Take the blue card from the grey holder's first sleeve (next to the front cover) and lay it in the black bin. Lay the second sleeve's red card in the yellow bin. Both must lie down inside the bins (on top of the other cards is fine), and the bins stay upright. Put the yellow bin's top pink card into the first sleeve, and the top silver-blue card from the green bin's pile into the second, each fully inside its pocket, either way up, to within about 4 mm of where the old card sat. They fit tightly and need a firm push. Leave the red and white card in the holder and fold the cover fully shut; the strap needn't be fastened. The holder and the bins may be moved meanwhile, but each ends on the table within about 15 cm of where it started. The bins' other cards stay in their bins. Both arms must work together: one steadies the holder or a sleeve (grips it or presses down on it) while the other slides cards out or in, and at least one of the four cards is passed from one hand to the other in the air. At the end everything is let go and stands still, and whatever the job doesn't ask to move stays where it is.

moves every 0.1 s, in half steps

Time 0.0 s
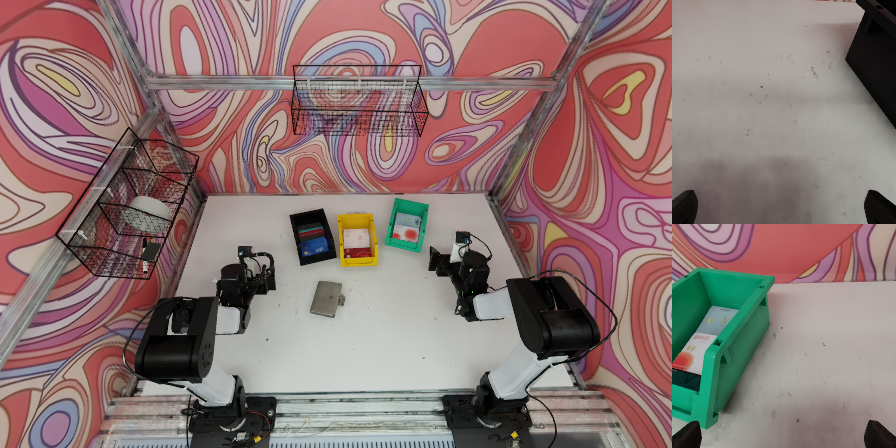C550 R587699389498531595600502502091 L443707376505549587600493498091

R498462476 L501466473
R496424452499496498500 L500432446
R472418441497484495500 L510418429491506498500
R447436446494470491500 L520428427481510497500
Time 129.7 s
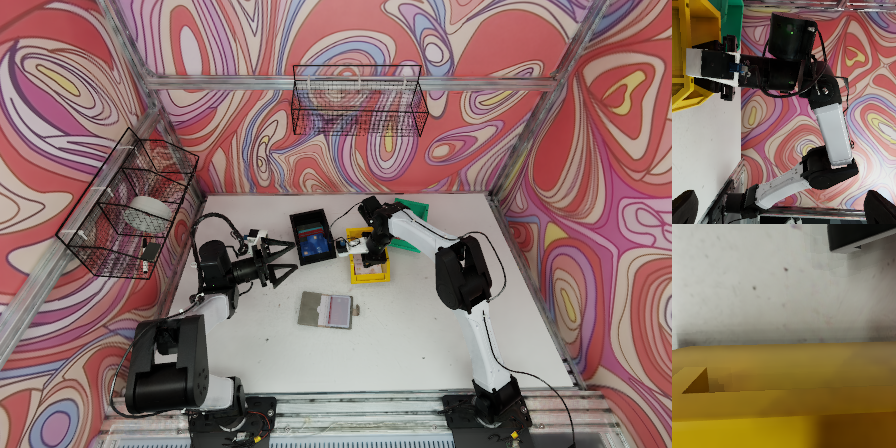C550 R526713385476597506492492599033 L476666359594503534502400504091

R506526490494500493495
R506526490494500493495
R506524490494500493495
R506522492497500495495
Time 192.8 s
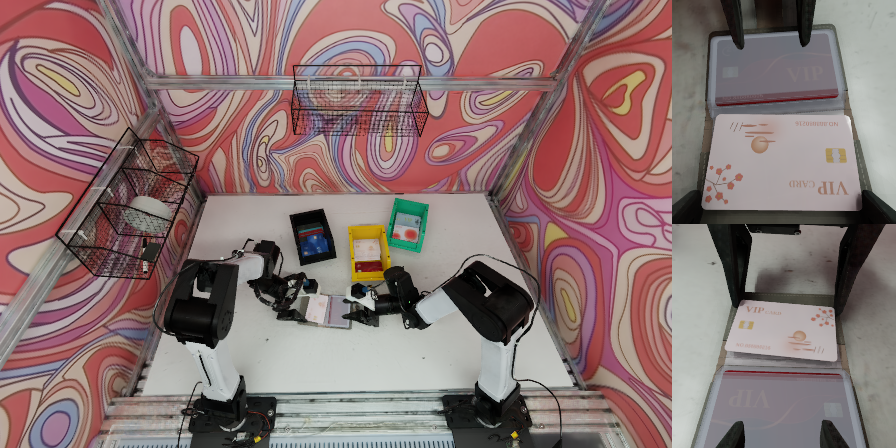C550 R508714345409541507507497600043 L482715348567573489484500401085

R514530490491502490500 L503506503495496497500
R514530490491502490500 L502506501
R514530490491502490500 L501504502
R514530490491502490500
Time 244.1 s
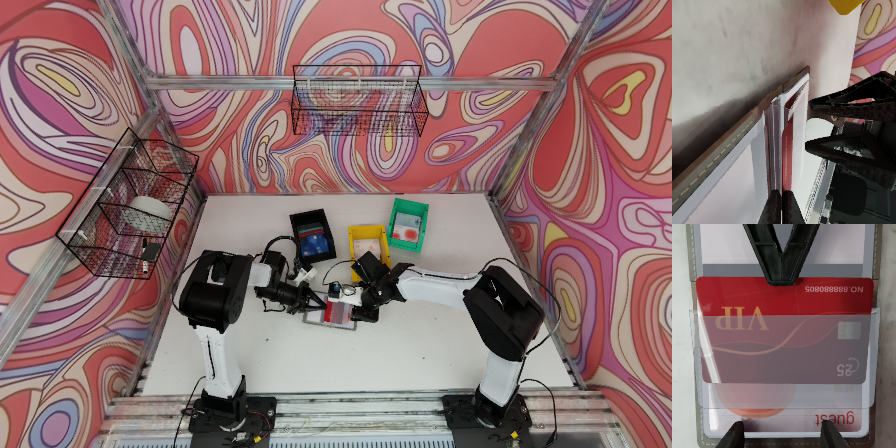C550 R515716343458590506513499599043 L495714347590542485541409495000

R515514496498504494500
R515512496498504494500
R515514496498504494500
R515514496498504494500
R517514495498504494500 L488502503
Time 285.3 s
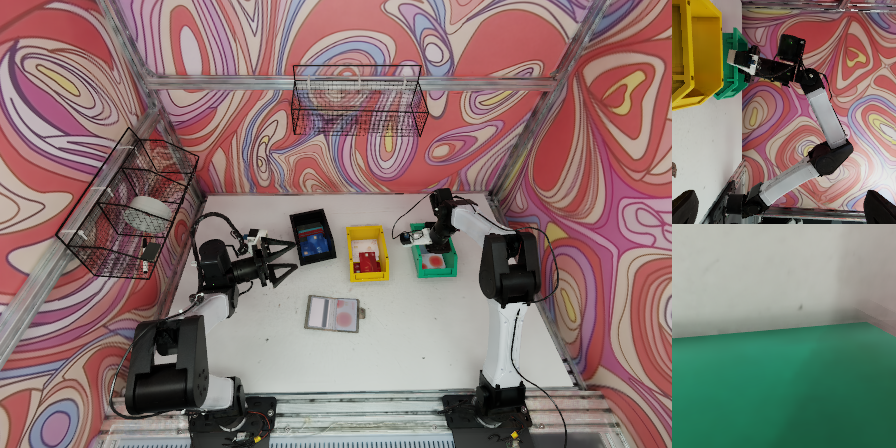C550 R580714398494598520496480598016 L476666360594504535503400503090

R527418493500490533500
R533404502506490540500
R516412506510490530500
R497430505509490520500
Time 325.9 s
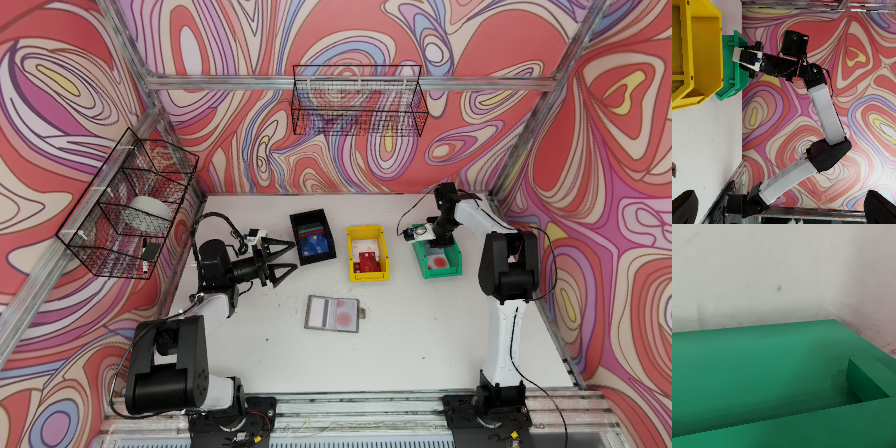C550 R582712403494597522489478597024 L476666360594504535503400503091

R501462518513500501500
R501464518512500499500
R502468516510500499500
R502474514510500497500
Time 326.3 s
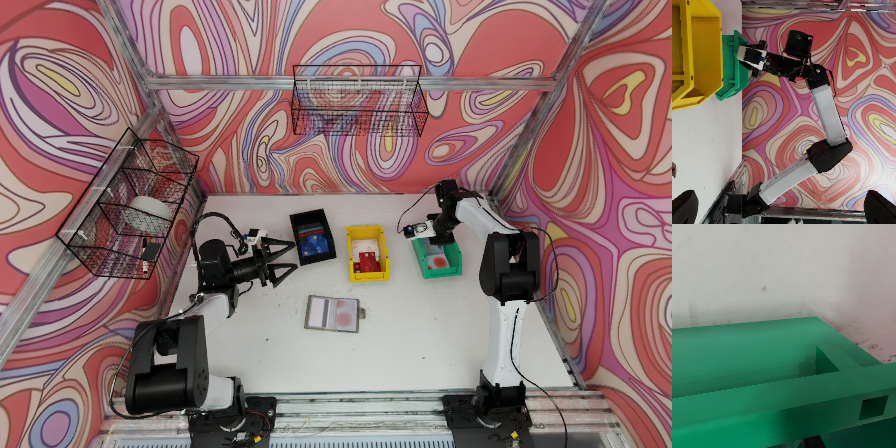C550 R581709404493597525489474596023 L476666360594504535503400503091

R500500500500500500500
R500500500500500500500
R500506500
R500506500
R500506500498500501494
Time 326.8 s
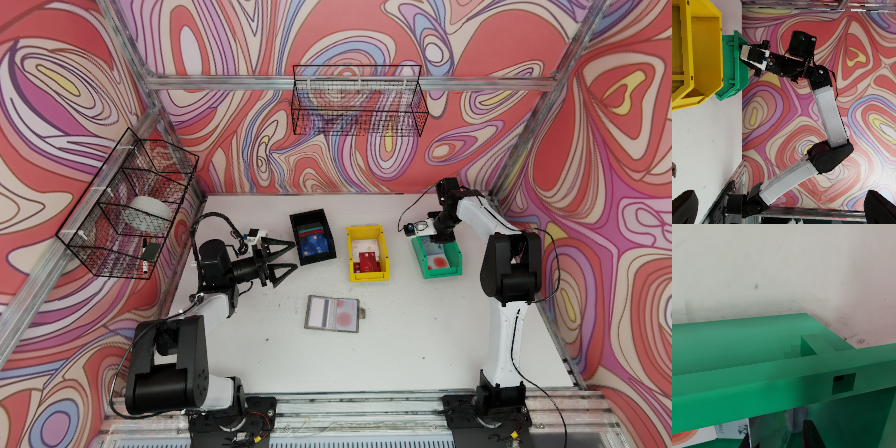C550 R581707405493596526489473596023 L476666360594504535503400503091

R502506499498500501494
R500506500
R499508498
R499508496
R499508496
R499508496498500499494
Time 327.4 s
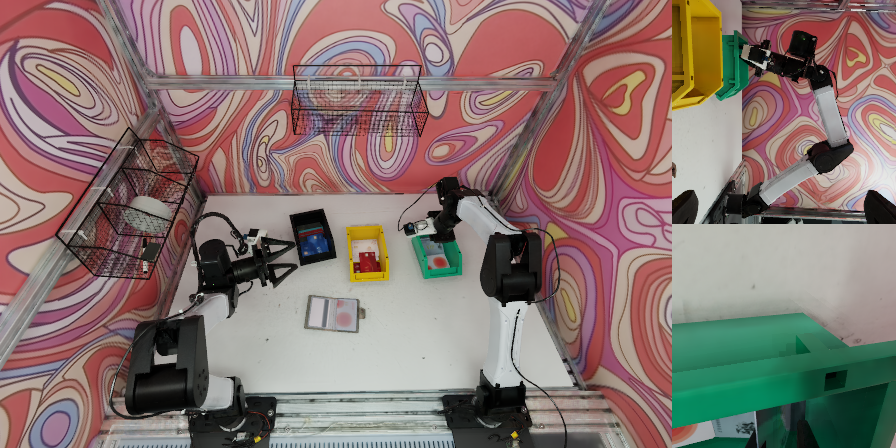C550 R581707405493596527489473596017 L476666360594504535503400503091

R501508498498500499494
R501508498498500499494
R501508498
R502508499
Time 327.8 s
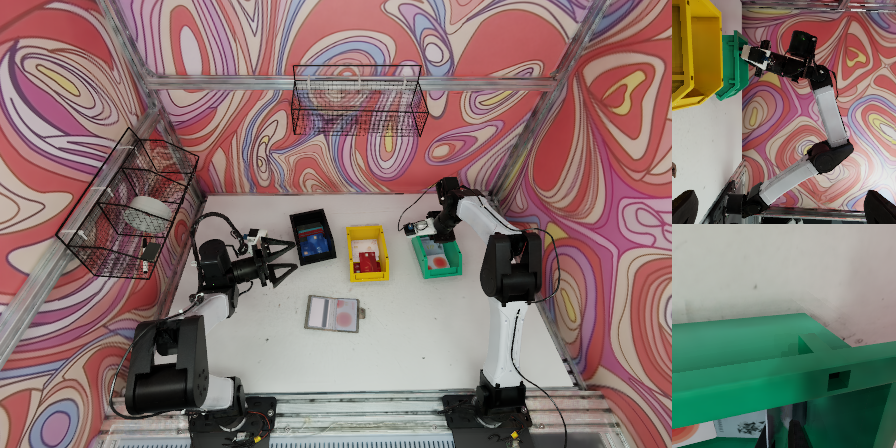C550 R581707405493596526489473596010 L476666360594504535503400503091

R502508499
R502508499
R502508499
R502506499
R502506499
R502506499
R502506499
R502504499
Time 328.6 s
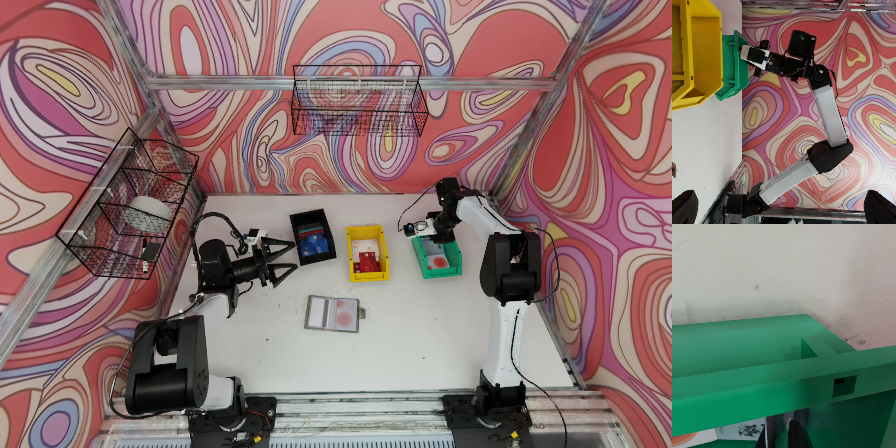C550 R581707405493596526489474596010 L476666360594504535503400503091

R502500499500500500495
R502498499500500500495
R500498500500500500495
R499496498
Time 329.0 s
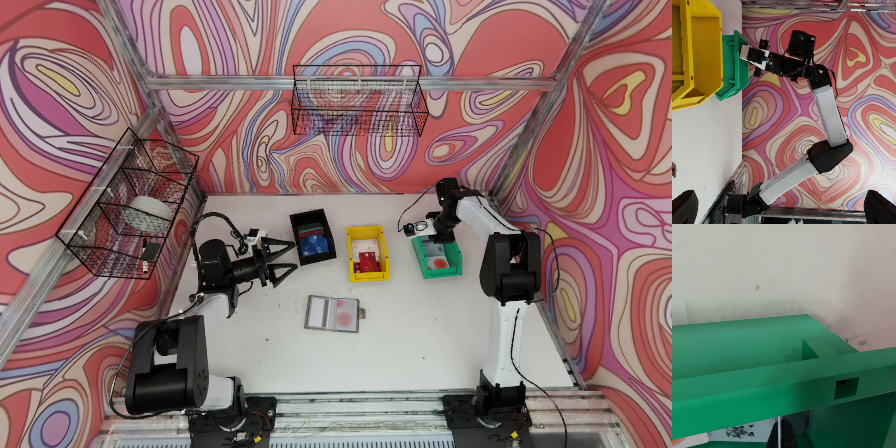C550 R581707405493596526489474596001 L476666360594504535503400503091

hold
hold
hold
R500496500502500499504
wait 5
R501478496
R502460491
R504434484
R507406480
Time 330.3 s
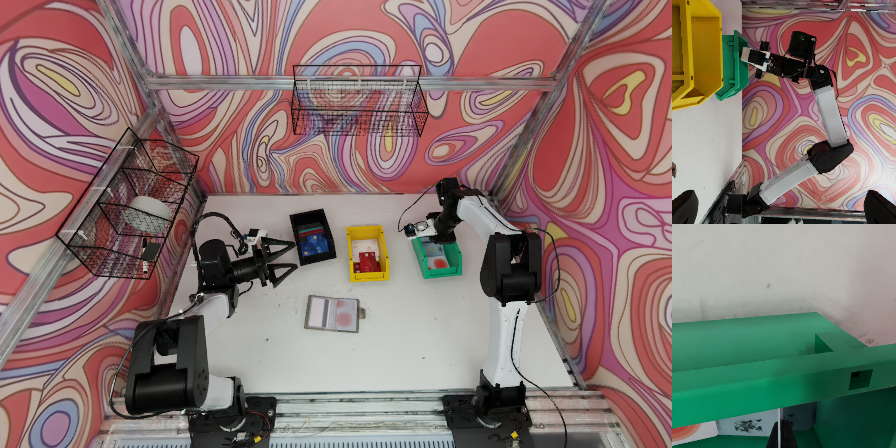C550 R582705403493597524489476596000 L476666360594504535503400503091

R502384475507498502500 L504504501509506504500
R496378468510494506500 L509506502519512510500
R491398465508492506500 L513506501523516510500
R472422462512482515500 L517506502531520515500
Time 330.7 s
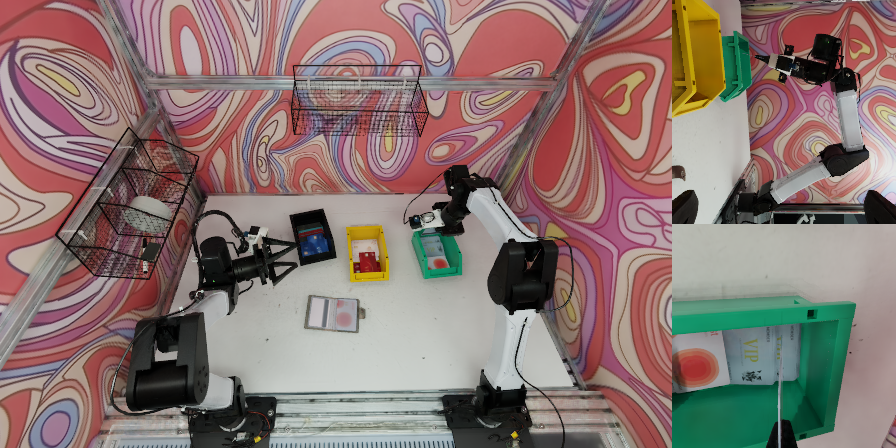C550 R582690400492595529486470595000 L476666360595505532507400495091

R453440461518474522500 L522510498538526517500
R439456456522466529500 L524512498542528520500
R431460464529464532500 L526518495542530520500
R424462476534462535500 L525522492540530520500
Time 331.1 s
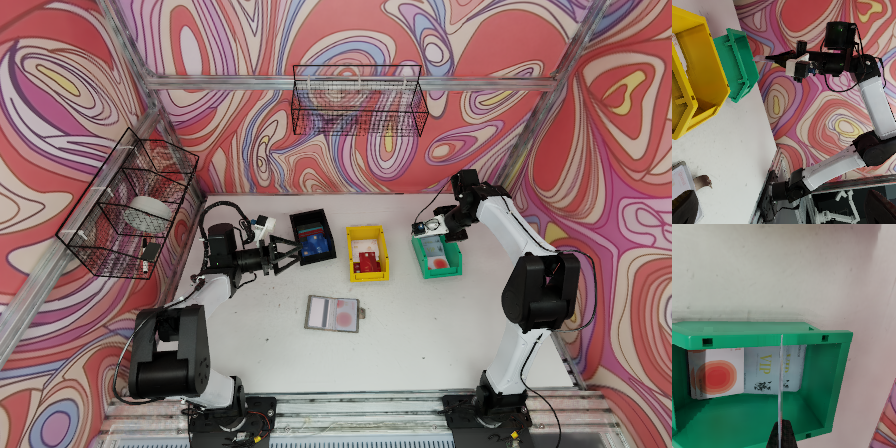C550 R577685391478592534478462590000 L479666362597509522516405472091

R419464482536460536500 L525526485540532519500
R414462485539458537500 L526528481538532519500
R413458483539456539500 L526528475538532517500
R413456483539456539500 L526524473538532517500
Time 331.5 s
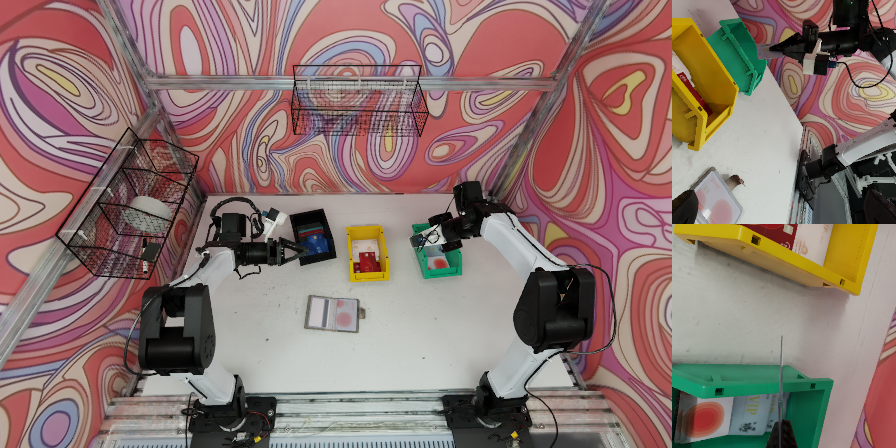C550 R568684386459582540470447579000 L483668363598517511520416449091

R413452481541456539500 L525522475538530519500
R411454478541456539500 L521522478538528519500
R409456474539456539500 L522522480539528521500
R408460472539456539500 L520522482539528521500
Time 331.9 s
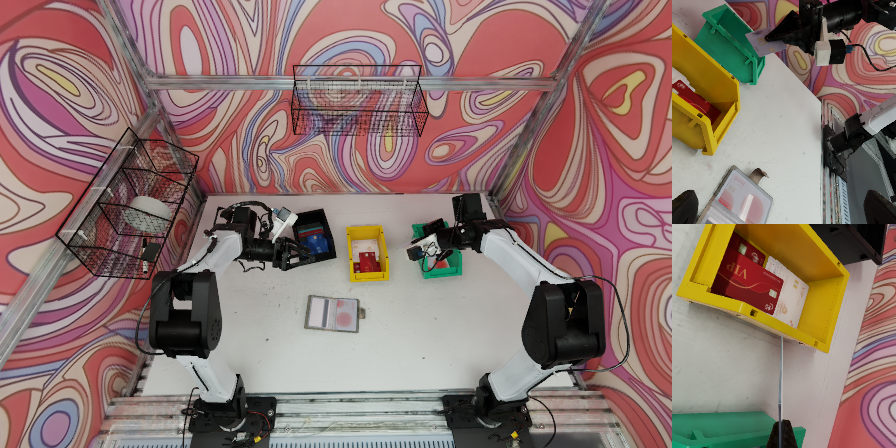C550 R559682382443571542466433567000 L486670363597524503519430431091

R406462471541456539500 L521522486539528521500
R402468466542456541500 L521520486537528521500
R400468464542458541500 L520522489537528521500
R400468464542458541500 L518520491537528521500
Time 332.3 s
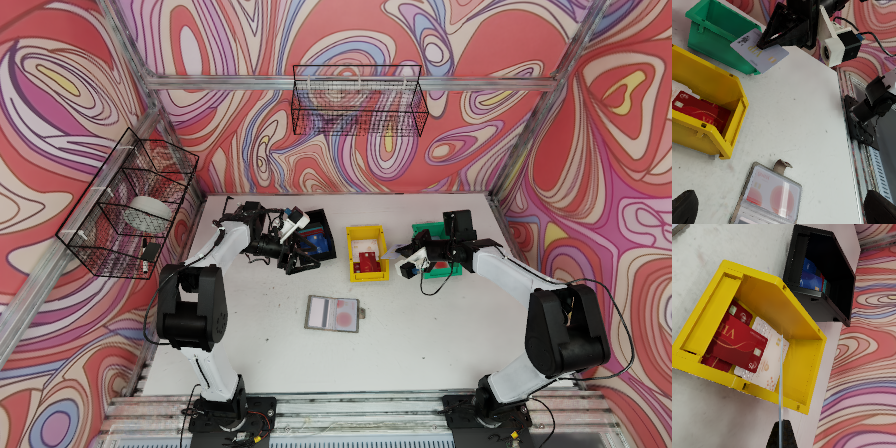C550 R545685375424553537467419548000 L490672362594535496514452413091

R400468464542458541500 L518522491535528522500
R426462478534468535500 L512520491523520517500
R427468475533470533500 L512520491523520517500
R425478472532468535500 L513520493525520518500
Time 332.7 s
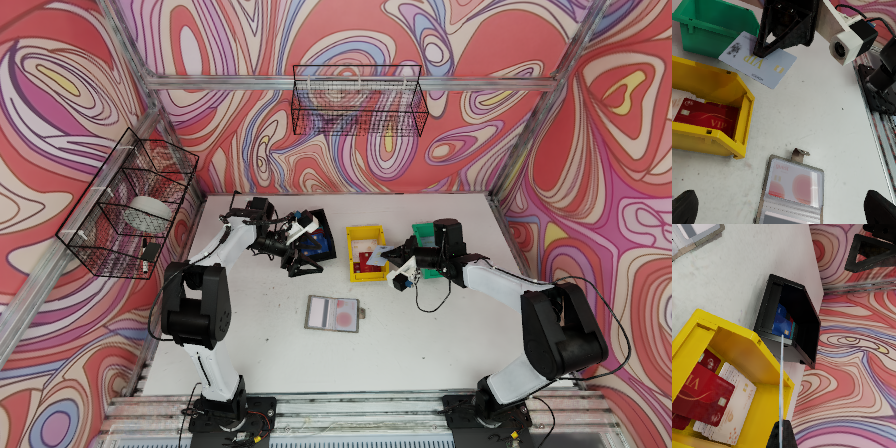C550 R534683371413537532472409530000 L492674362589544493508469405091

R435492472524472527500 L511514495521518515500
R436494469522470527500 L513514495521518515500
R442484474524472527500 L509516496518516514500
R439486471524472527500 L511518495516516514500
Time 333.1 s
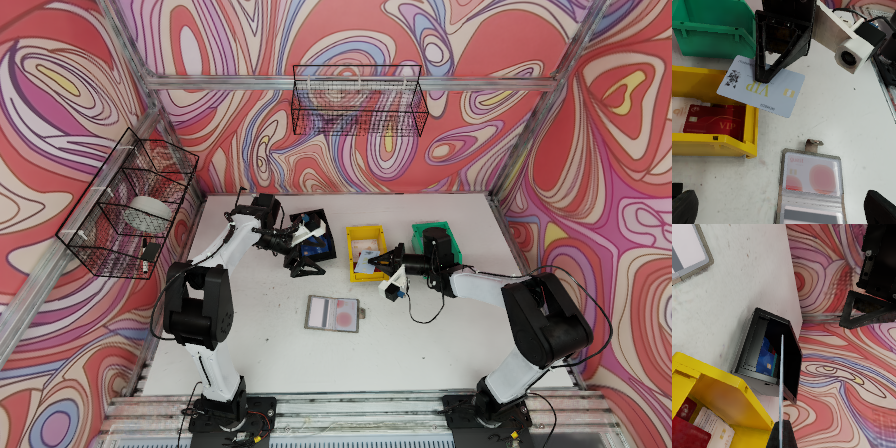C550 R525685367406526524479404518000 L494674362585551493501484401091

R454488475516478523500 L507516496511512512500
R463486477516480521500 L507514496509512510500
R468484479515482519500 L505512497508510508500
R467490476512482515500 L508510498508510508500
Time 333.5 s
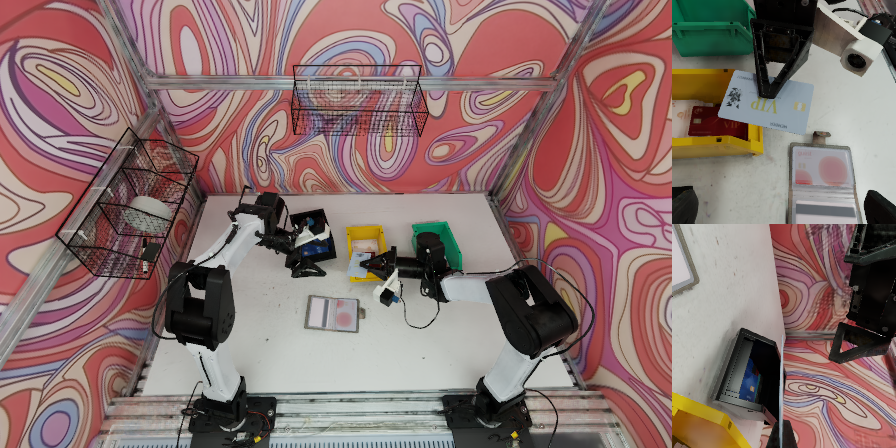C550 R519685365403517519484402510000 L495675362583556493497492400091

R471496475510484514500 L507510496506510507500
R476496477507486513500 L507508496506508507500
R478496479507486513500 L505508497503508505500
R478498479507486511500 L505508497503506505500
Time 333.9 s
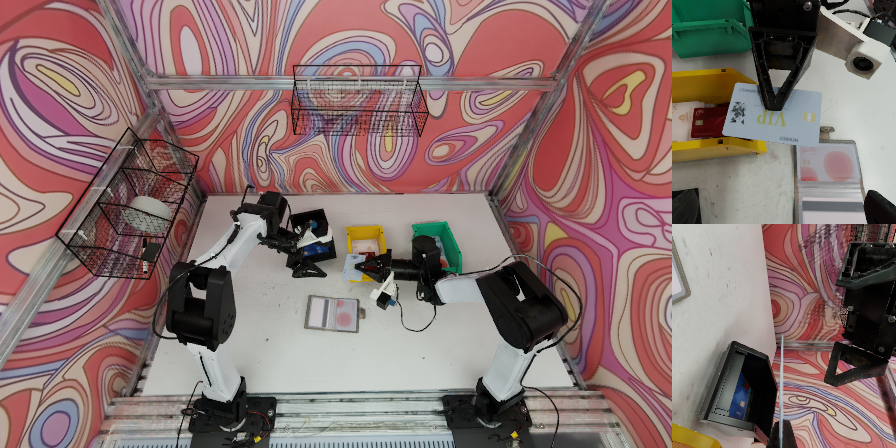C550 R516685364402513516488401505000 L495676362581558493494497400091

R478498479507486511500 L505508497503506505500
R482500480504488509500 L505506497502506506500
R487498483502490508500 L505506497
R492498486502492506500 L503504497
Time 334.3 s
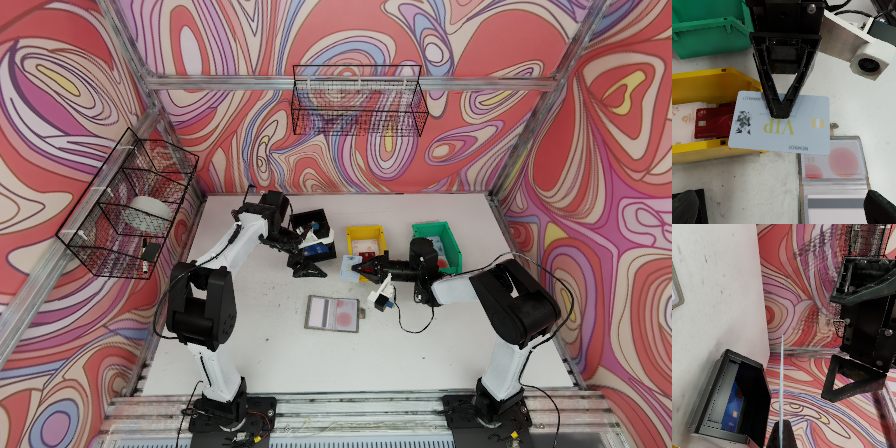C550 R514685363401510513490400502000 L496676363580560493492500400091

R495498487499492504500 L503504495
R495502487499492504500 L502504493494502502500
R495502487499492502500 L502506493494502502500
R495502489499494502500 L502506493494502500500
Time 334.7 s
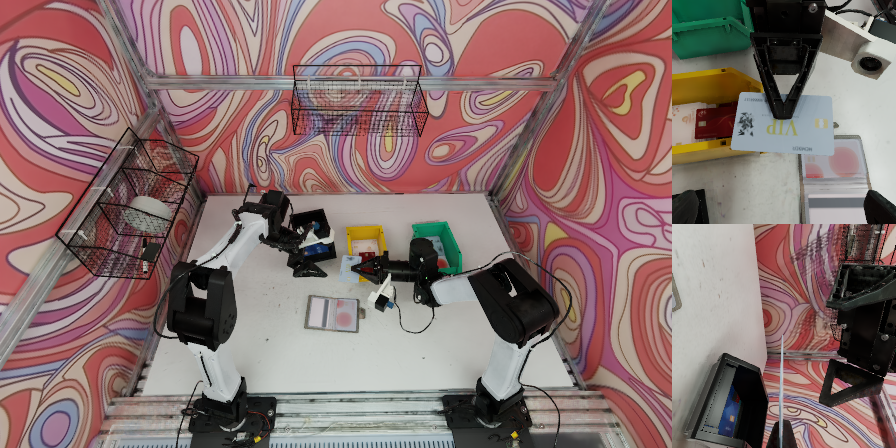C550 R514685362401509511492400502000 L496676363579560493491500400091

R496502493 L502504493494500500500
R499502496 L501502496
hold
hold
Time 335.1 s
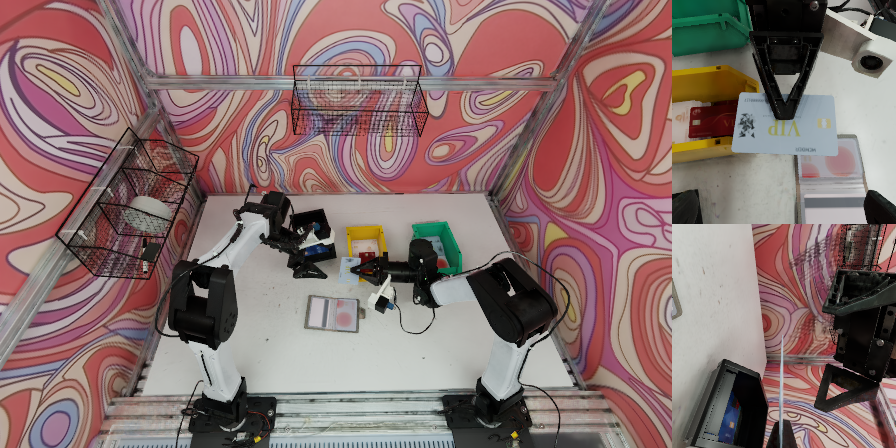C550 R513685361401508510492400502000 L496677362579561492491498400091

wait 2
L512506497500502500500
L522516496
L528522497499504498500
L524528498
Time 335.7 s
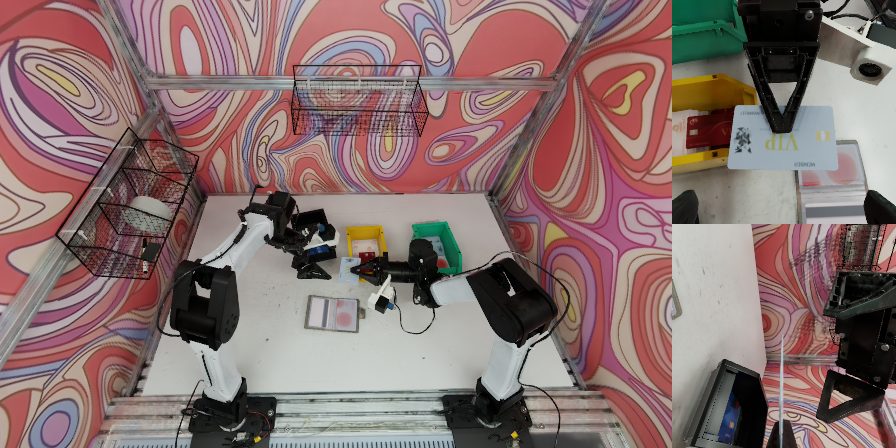C550 R513685361401508510492400502000 L499677362579560490488500401091

L518534497
L510528499
L510524499
L510524499496500499500
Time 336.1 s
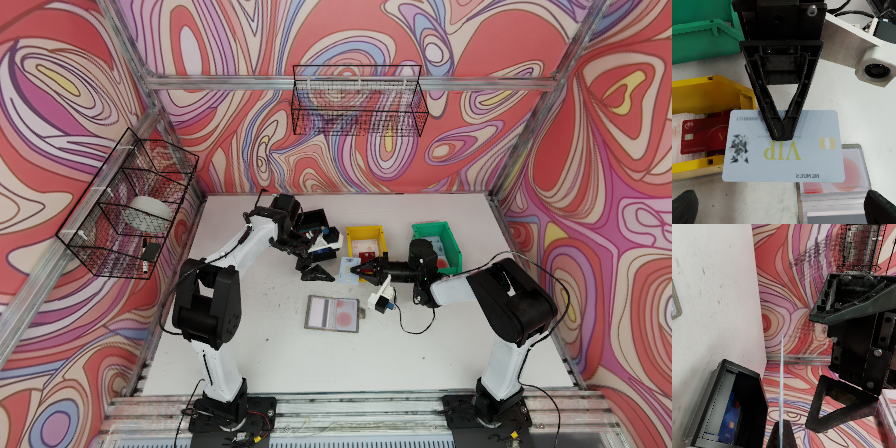C550 R513685361401508510492400502000 L502680361579560490488499401091

L512526497
L514528496
L511526495
L507520496
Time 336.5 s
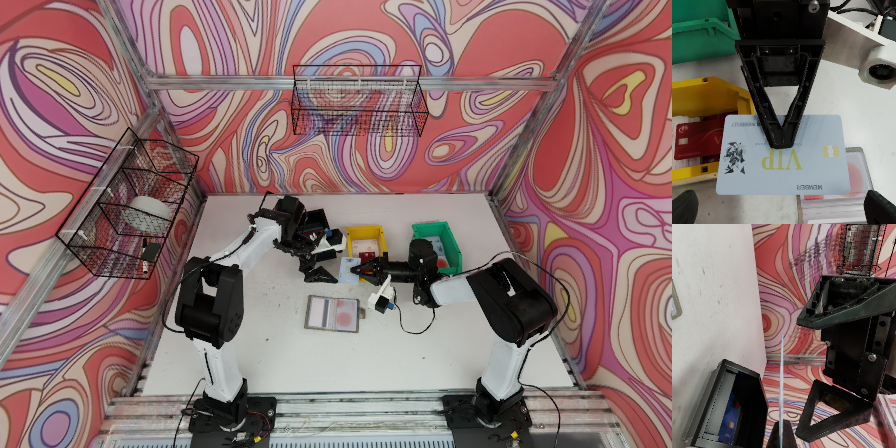C550 R513685361401508510492400502000 L504682361579560489487499401091

L503518497
L500514500
L499514498
L499514498
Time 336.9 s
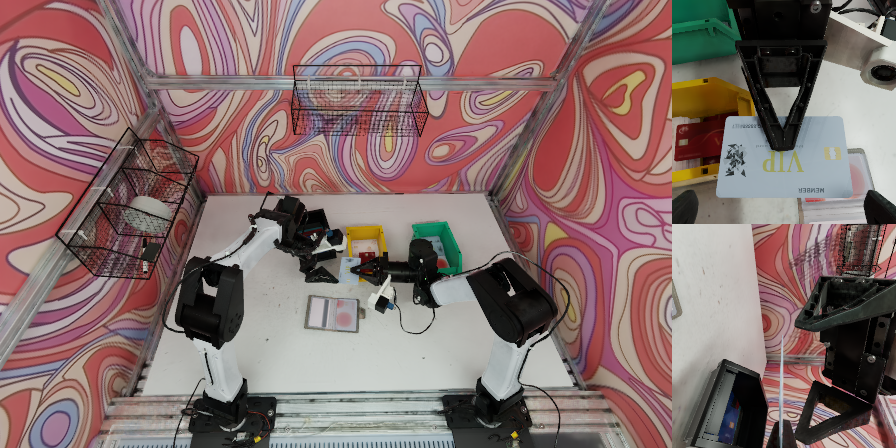C550 R513685361401508510492400502000 L504682361579560489487499401091

L499516496
L499514498
L499508498
hold
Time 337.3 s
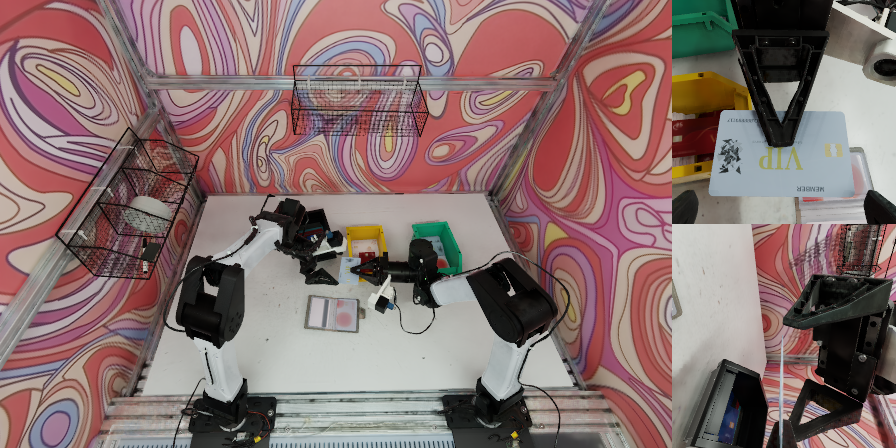C550 R513685361401508510492400502000 L504684361579560488488497401091

hold
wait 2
L504502499
L510506497
L510506497
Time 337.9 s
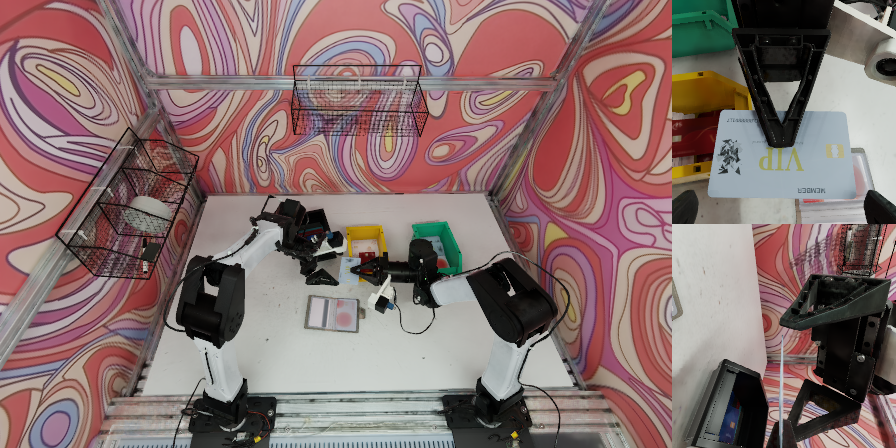C550 R513685361401508510492400503000 L504685361579560488488497401091

L508504498
L504500501
hold
hold
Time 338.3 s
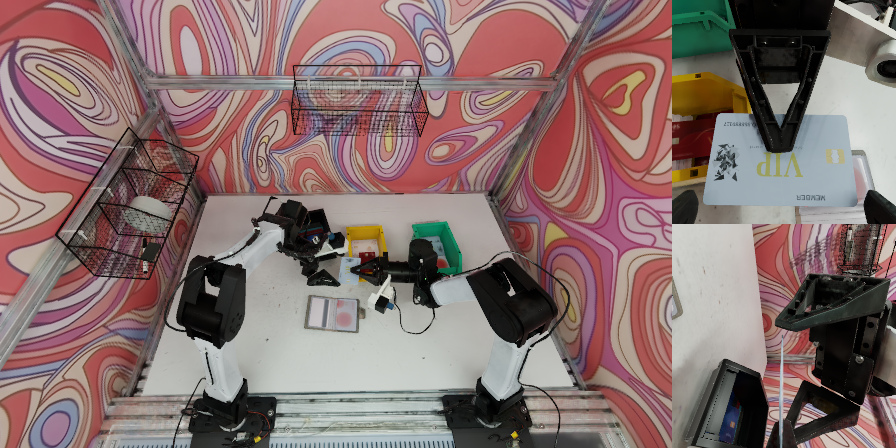C550 R513685361401508510492400503000 L505685361579560488488497401091

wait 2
L502500499
L504502499
L504502499500502500495
L502502499500502500495
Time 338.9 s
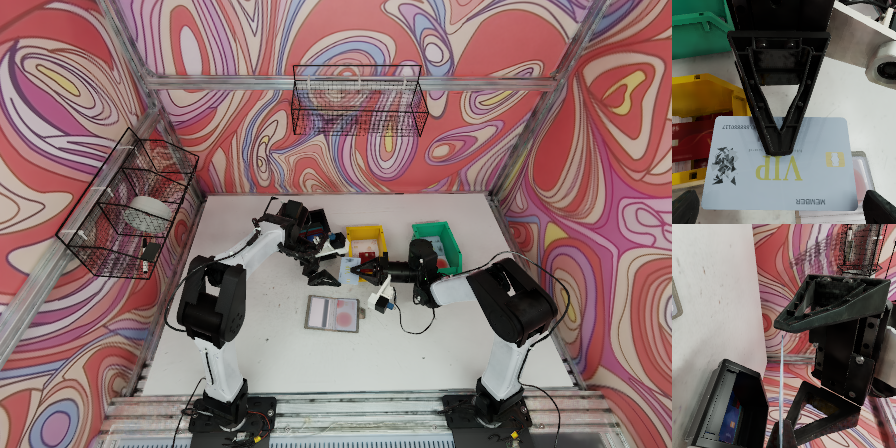C550 R513685361401508510492400503000 L505685361579560488488497401088

L500500500500502500490
L500500500500500500490
L500500500500500500490
L500500500500500500490
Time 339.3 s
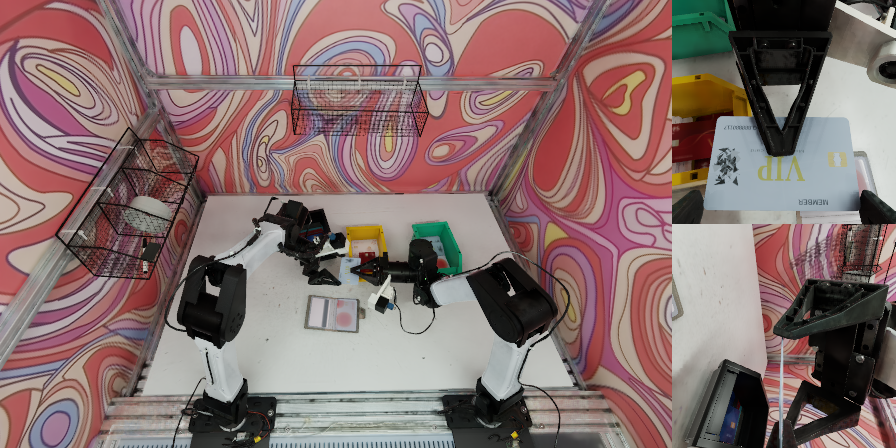C550 R513685361401508510492400503000 L505685361579560488488497401084

L500500500500500500495
L500500500500500500495
L500500500500500500495
L500500500500500500505
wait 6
R500498500500500500524
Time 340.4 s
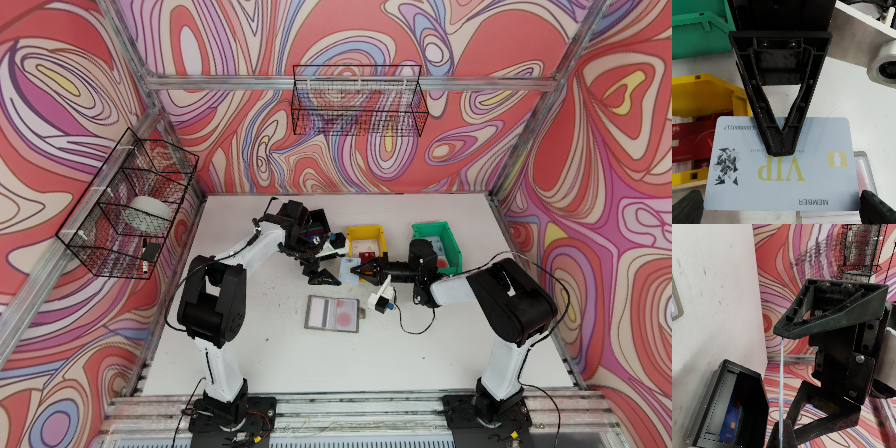C550 R513685361401508510492400503004 L505685361579560488488497401084

R500498500500500500524
R500498500500500500515
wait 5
R528496497
R556494494
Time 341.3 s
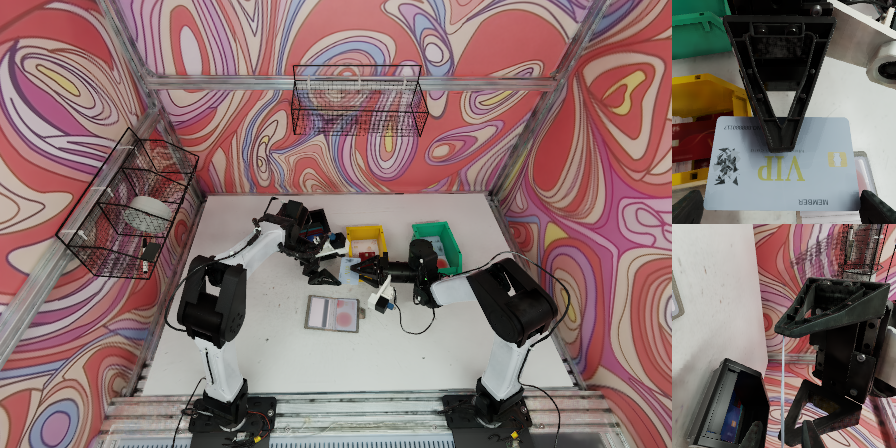C550 R515686361401509510492400503023 L505685361579560488488497401084

R573496485492500500500
R577496478484500500500
R552502470468498498505 L477492500
R532510463458500497505 L455484501
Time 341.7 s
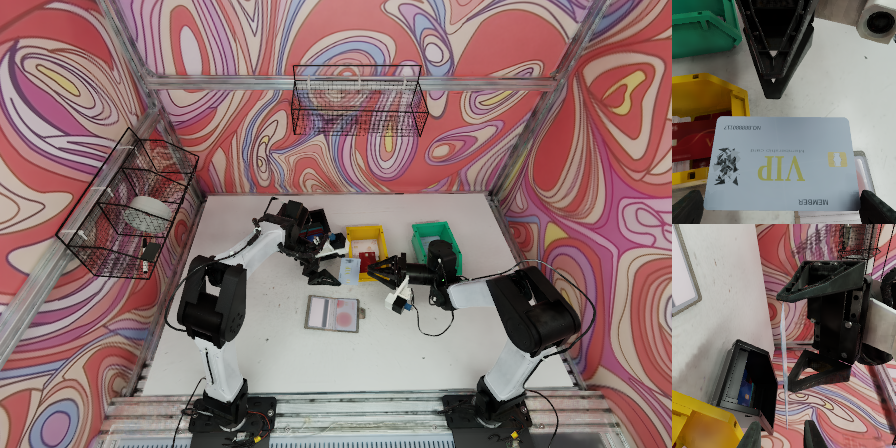C550 R525685360402510514491401510026 L505685360579560487487496401084

R520516464448502497505 L438492493502502506500
R518524464441504495500 L425498491504502509500
R517526469439508495500 L428514479507506513500
R518526473436510494500 L432528468509508518500
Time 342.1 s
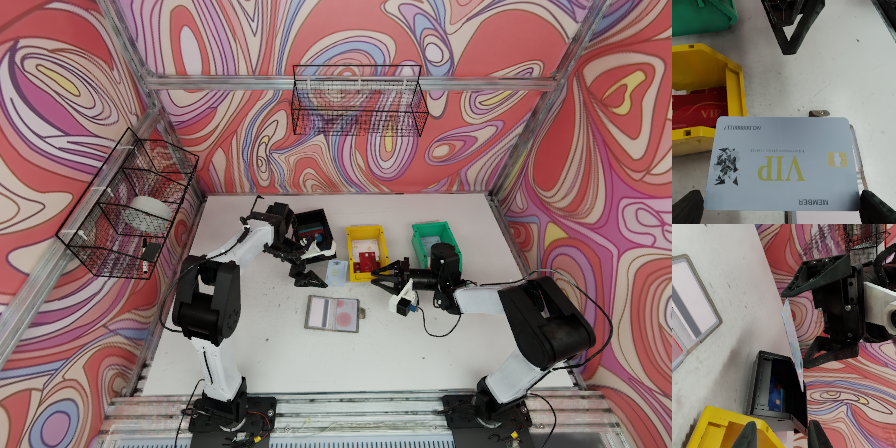C550 R527686355402515513490406533029 L495687359577562487487495401084

R520526474436512494506 L432542460510508524500
R521528476436512494506 L431544456511508526500
R521530476436514492506 L437544463515506525500
R518532475434514492500 L442548468514506523500
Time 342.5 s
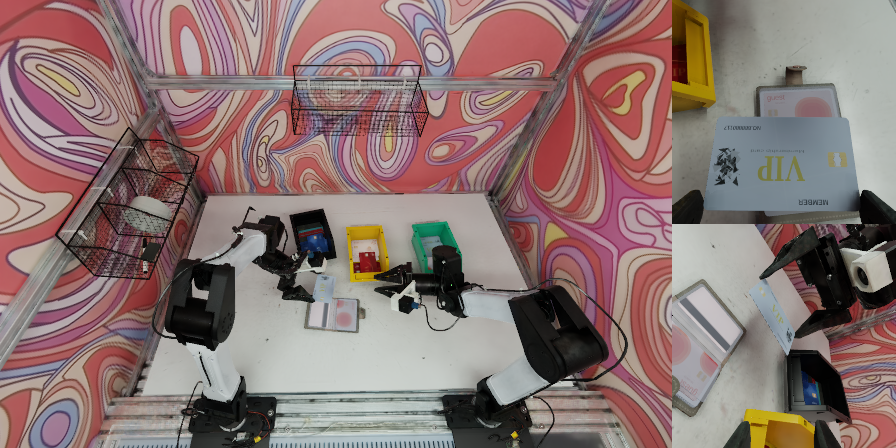C550 R529688351403522514489418557037 L487696352571569484485493401084

R516532473434514492500 L460556475513504519500
R516534473434514492500 L478560485514504515500
R513536472434516492505 L492562494513502511500
R509536473434516492505 L504562499515502509500
